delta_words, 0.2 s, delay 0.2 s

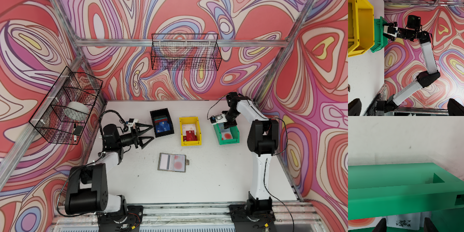R 320 824 611, -8 99 14, -11 -15 98, 41. L -115 666 444, 93 4 35, 4 -100 3, 90. Camera 878, 0 77 64, 100 0 0

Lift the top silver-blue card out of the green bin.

R down 12 near 1 tipnear 1 tipright 2 open 1 L right 0 tipaway 0 open 1
